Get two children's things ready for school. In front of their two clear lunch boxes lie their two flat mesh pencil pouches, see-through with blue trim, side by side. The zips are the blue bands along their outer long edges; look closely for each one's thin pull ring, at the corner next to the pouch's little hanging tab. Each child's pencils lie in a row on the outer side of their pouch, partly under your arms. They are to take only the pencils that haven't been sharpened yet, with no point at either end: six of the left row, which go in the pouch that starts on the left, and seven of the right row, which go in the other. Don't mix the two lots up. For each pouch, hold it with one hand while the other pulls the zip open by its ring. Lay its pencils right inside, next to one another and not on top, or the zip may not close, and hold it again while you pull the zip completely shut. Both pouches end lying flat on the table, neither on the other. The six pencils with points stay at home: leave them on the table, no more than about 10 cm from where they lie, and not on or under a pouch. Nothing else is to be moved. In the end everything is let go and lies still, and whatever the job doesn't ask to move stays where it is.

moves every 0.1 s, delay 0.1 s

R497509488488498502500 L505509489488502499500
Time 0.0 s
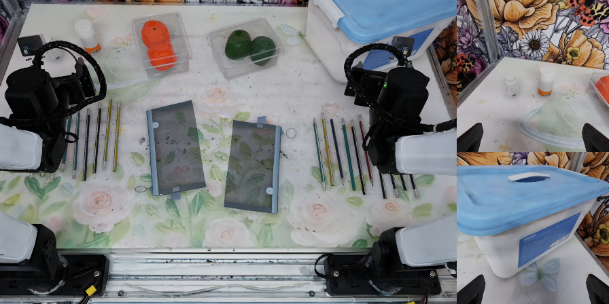C561 R582643381526522594597490476094 L413646381476521595597500524094

R494518476476496504500 L509517478476503497500
R491509462469495506500 L514508466468505496500
R490499456466494508500 L518500460464506495500
R489498449463494508500 L520501455460507495500
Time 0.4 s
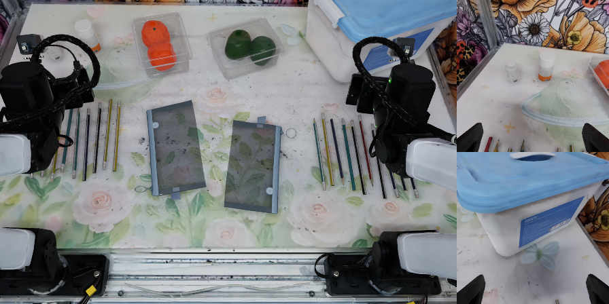C561 R581643374522539590597488481094 L415644375478536591597502523094

R489506443458494508500 L521510448456507495500
R488515437455494508500 L520519442453507495500
R489517434455494508500 L520519438452507495500
R490514432456494508500 L519514437454507495500
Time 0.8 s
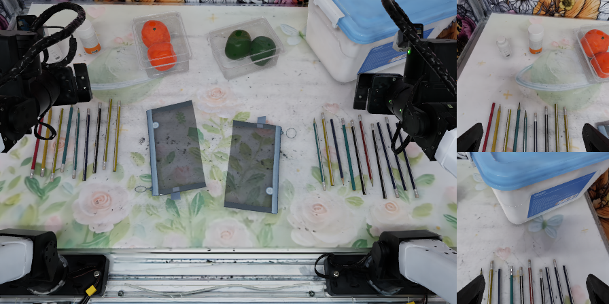C561 R578638362514566574599489492094 L421639365486564575599504515094

R490509432458495508500 L519509438456506494500
R490505438461495508500 L519509442458506495500
R490505443463494508500 L519508445460506495500
R494503459473496506500 L516504461470505496500
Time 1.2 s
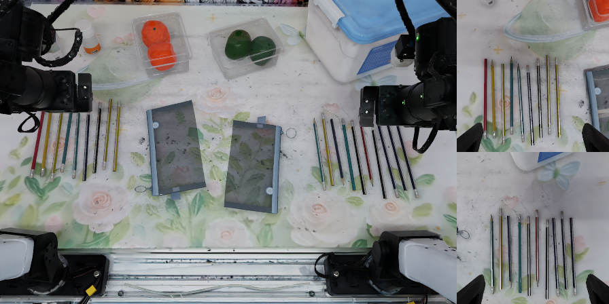C561 R576638347506589545600494499094 L426639352493588547600504506094

R496499473482497504500 L512499475480503497500
R497498484490498503500 L507498485488501498500
R498496491494499502500 L505497490493501498500
R499496494497499502500 L503497493496500499500
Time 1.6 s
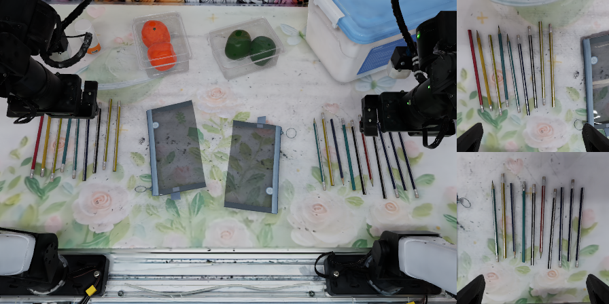C561 R575639340502596529600497502094 L429640346496595530600503502094

R499495496 L503497495
R499495497 L502497497
R499495498 L502497498
R499495499 L502497498
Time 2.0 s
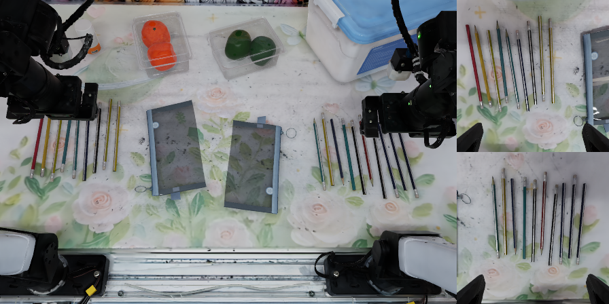C561 R575639340501596527600498502094 L429640345497596528600503502094

R500497499 L502498499
hold
hold
hold
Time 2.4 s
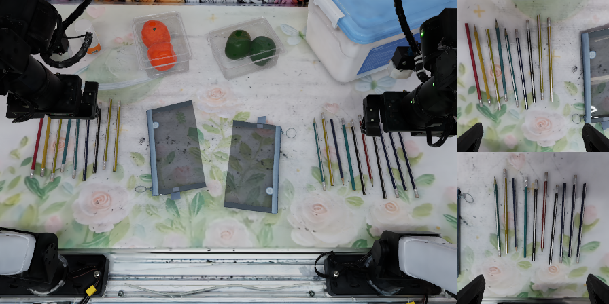C561 R575638339500596527600499503094 L430639345497596527600502502094

hold
hold
R482499508505490500495 L503502495498497500460
R465498515510480501495 L506504490496494500460
R440500520515467503500 L512508485495493500460
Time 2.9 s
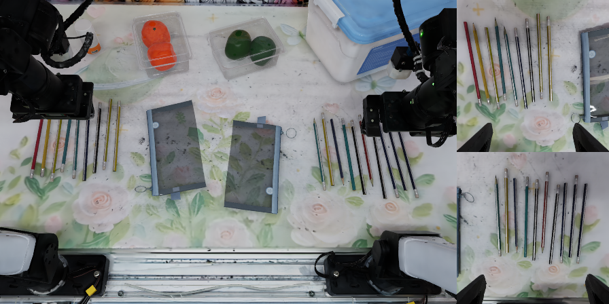C561 R573638340499596528600499507091 L431639344498597526600502503065

R425503521518459504500 L515511482494492500461
R417508518519454506500 L518516482494492499470
R415510518519453508500 L518521481493492499489
R415512518518453510500 L517527479493492500500
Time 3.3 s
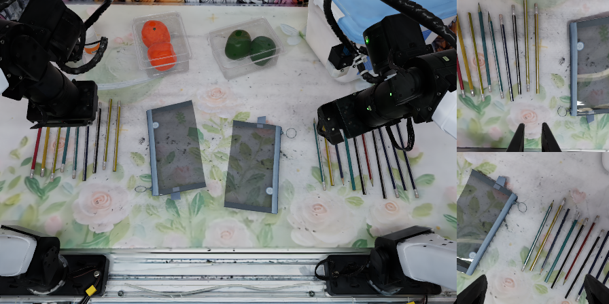C561 R551639343481591536588499548090 L438641340499598522600499506016

R413515517517452511500 L519529480493492499500
R413519515516451513500 L519533482493492499500
R413521512515450514500 L520535484494491499500
R414525508513449515500 L521538485494492498500
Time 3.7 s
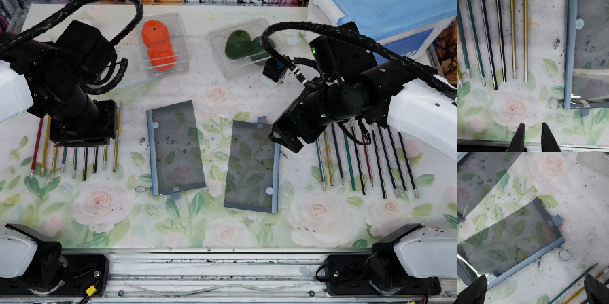C561 R527646347457585531556499583090 L445648334499599514599499510016

R415527504511449516500 L522540484495492497500
R416528505508450517500 L522543484494493497500
R417526508507452518500 L522546483494493498500
R431523509505463515500 L514541482494496500500
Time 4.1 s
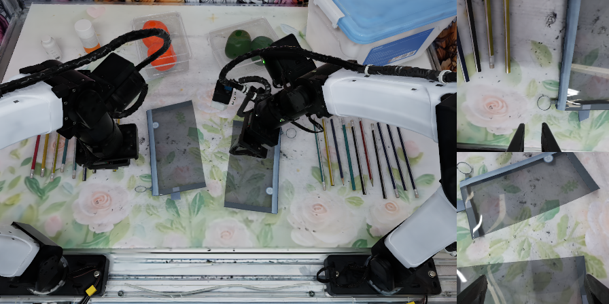C561 R504660349439579506512501599090 L452660328500600507599499515016

R446522507502473511500 L506535482494498502500
R468511500501484507500 L500521488496498502500
R482503497500490505500 L498512493498498502500
R492499492499494504500 L496507496
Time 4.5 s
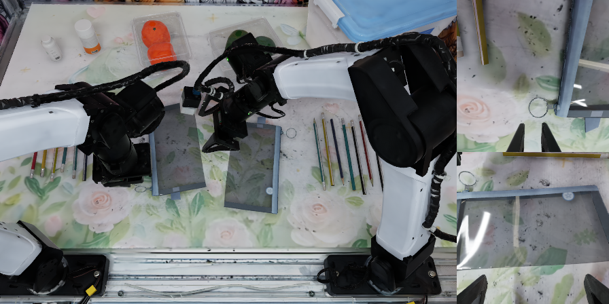C561 R489667354433574492487498599090 L456669324499600501599500516016

R494500491498496503500 L495506495
R495501492498497502500 L494507495
R496501492498497501500 L494507494
R496502493 L495506495
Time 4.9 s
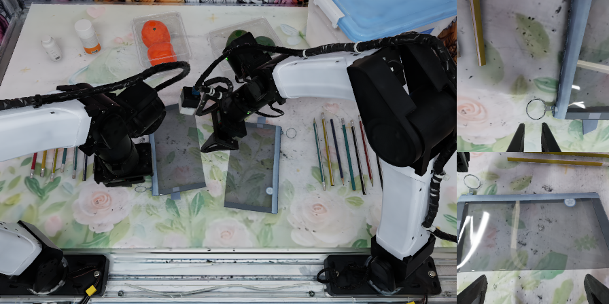C561 R488667353432572491484498599090 L456670324500600502599500517016

R497502495 L496503496
R499503497 L498502498
R500502499
hold
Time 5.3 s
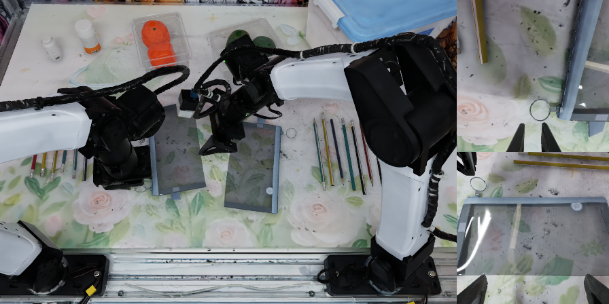C561 R488667352431572488482499598090 L456671323499600501598501517016

hold
hold
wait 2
R490503507501501500500 L501502504501500499500
R479506514 L502504508502500499500
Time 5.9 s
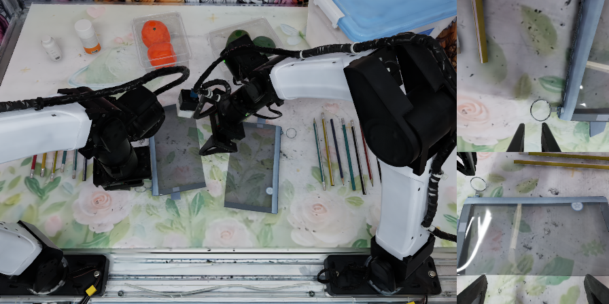C561 R487667352431572488482499598090 L456671323499600501598501517016

R480512513502500501500 L502509507
R487517509502500502500 L502513506
R499520505 L501513504
R503521505 L500512503
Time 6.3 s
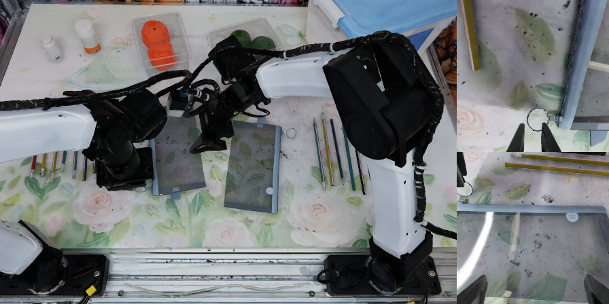C561 R482671355431571488480497598090 L456674324499600501598501517016

R508523501499502499500 L500508503
R510525499498502498500 L500507503
R510519498498502498500 L499505502500500500500
R510517498498502498500 L498505500
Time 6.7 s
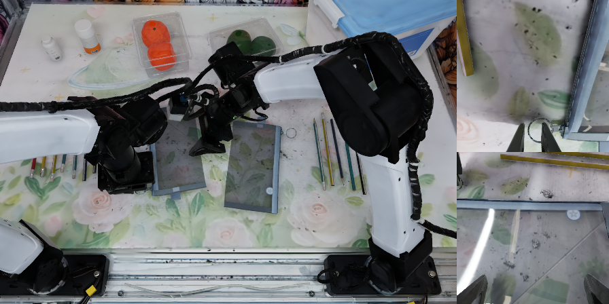C561 R481674355430570488480497598090 L456677323499600501598501517016

R510516498498503497500 L498503500
R510517498498503496500 L498502500
R510517498498503496500
R510516498498503496500
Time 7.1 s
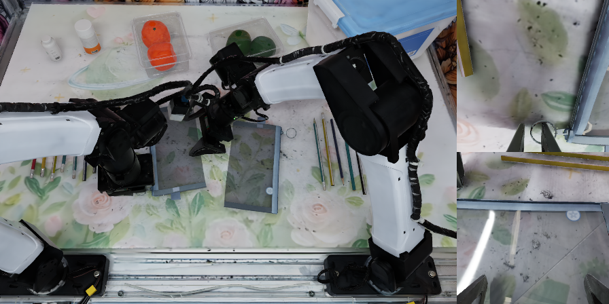C561 R481675355429569488480497598090 L455678323499600500598501517016

R510515498498502495500
R509514498498502495500
R509514497499501495500
R508513497499501495500
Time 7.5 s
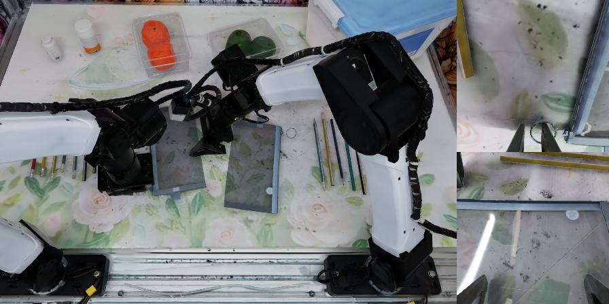C561 R481675355428568488481497598090 L455678323499600501598501518016

R508513497499501495500
R508513498499501494500
R508513497499501494500
R508513497499501494500
R508512498499501494500
R508512498499501494500
R508512498500501494500
R508513498500501494500
R508513498499501494500
R508513498499501494500
R508513498499501494500 L499500499499501501484
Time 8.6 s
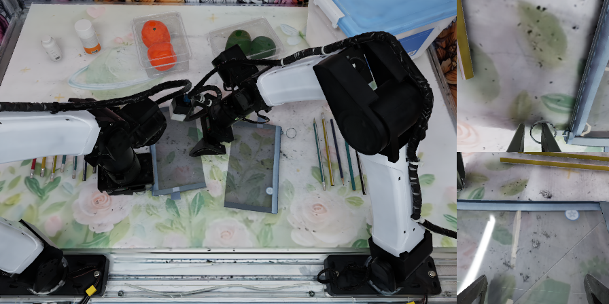C561 R481675355427568488481497598090 L455678323499600501598501518016

R508513498500501494500 L497500498498501501484
R508513498500501494500 L497496499498501501494
R508513498500501494500 L498492499498501501495
R508513498499501494500 L497492508499502501495
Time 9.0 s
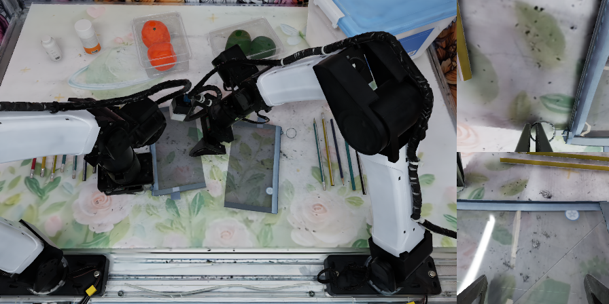C561 R481675355427567488481497598090 L455678323500600501599500517006

R508513497499501494500 L497491517500503501495
R508513497500501494500 L495493531500503501495
R508513497500500494500 L494495541501503501495
R508512498500500494500 L495495538501503500495
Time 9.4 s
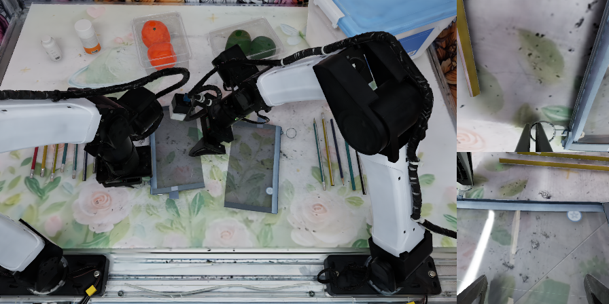C561 R481675355427567488482498598090 L454677328499600498599501515006

R508512497500500494500 L494494540502503500495
R508512497500500494500 L493494543502503501495
R508512497500500494500 L492494544
R508512497500500494500 L491494546502501501495
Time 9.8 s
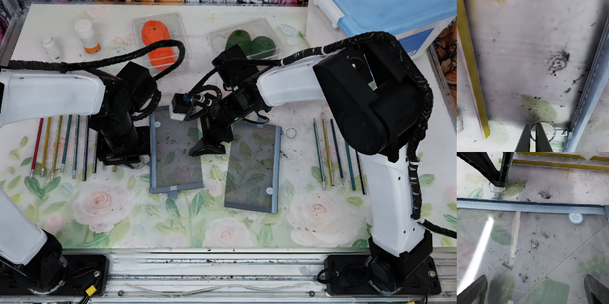C561 R481675355427567488482497598090 L452678340499600497599501514006

R508512497500500494500 L490494547
R508512497500500494500 L490494545501500502495
R508512497500500494500 L490495543
R508512497500500494500 L490494539502499502495
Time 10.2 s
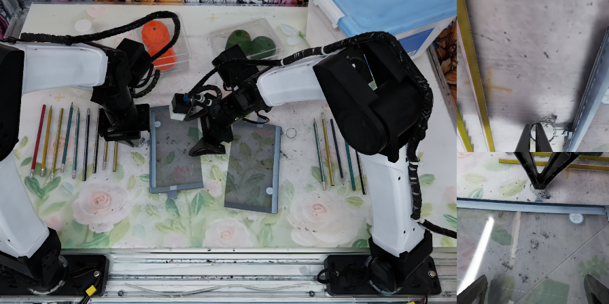C561 R481675355427567488482497598090 L450678353500600497599500514006

R508512497500500494500 L491494535502499502495
R508512497500500494500 L491495530503499502495
R508512497500500494500 L492495521502499502495
R508512497500500494500 L493495518503499502495
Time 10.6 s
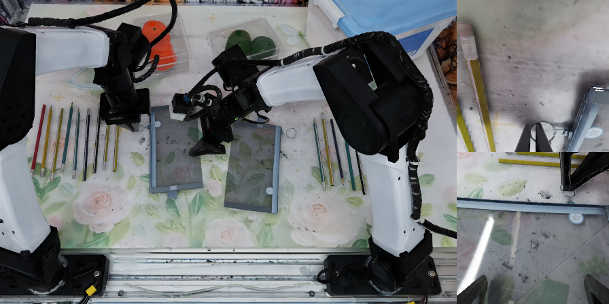C561 R481675355427567488482497598090 L449678362500600497599500515006

R508512497500500494500 L493495517502499502495
R508512497500500494500 L493495518503498502495
R508512497500500494500 L493495518503498502495
R508512497500500494500 L494495517503498502495
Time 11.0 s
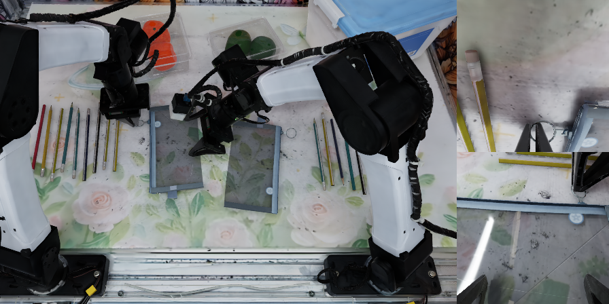C561 R481675355427567488482497598090 L449678366501600498599500515006

R508512497500500494500 L494495517503498502495
R508512497500500494500 L494495518503498502495
R508512497500500494500 L494495515503498502495
R508512497500500494500 L495495512503498502495
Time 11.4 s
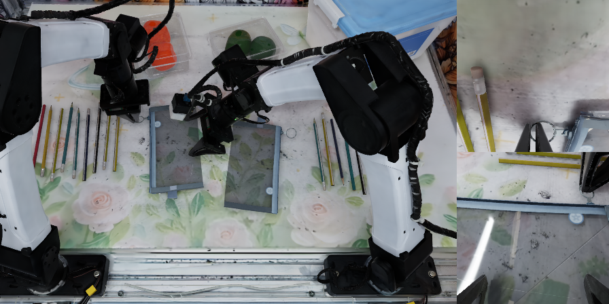C561 R481675355427567488482497598090 L448678368501600498599499516006

R508512497500500494500 L495495510503499502495
R508512497500500494500 L495495509503499502495
R508512497500500494500 L495495509502499502495
R508512497500500494500 L495495509502499502495
R508512497500500494500 L495495509502499502495
R508512497500500494500 L496496506502499502495
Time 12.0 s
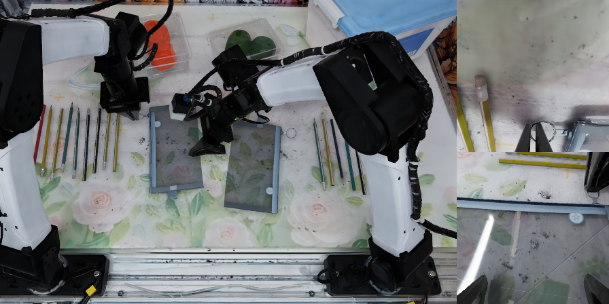C561 R481675355427567488482497598090 L448678370501600499599499516006

R508513497500500494500 L497497503
R509513497500500494500 L497498501
R508513497500500494500 L497498501
R508513497500500494500 L498498501
R509513497500500494500 L498499501
R509513497500500494500 L498499502
R509513497500500494500 L498499502
R509513497500500494500 L498499502
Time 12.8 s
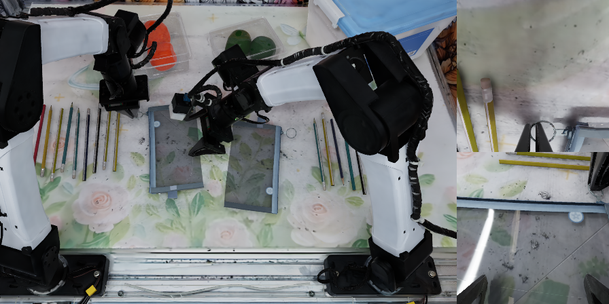C561 R481675355427567488481497598090 L448677371500600499599500517006

R509513497500500494500 L499499502
R509513497500500494500 L499499502
R509513497500500494500
R509513497500500494500
